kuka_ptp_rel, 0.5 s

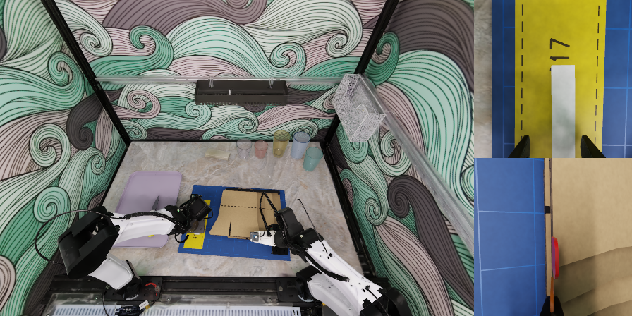R joints 27 51 21 -33 -12 -61, 167 -182 49, 31 39 -87, 95 -6 31, 2. L joints -47 91 43 -25 -16 -44, 236 113 24, 40 -2 -92, -4 -100 0, 40. Camera -127 -68 887, 65 1 -76, 1 -100 0

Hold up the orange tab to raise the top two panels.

R: PTP_REL {A1 -4.65, A2 4.91, A3 13.49, A4 -9.46, A5 -2.11, A6 -4.27}
R: GRIP(0.0)
L: PTP_REL {A1 6.78, A2 -9.14, A3 0.86, A4 -8.17, A5 2.23, A6 6.83}
L: GRIP(47.8)
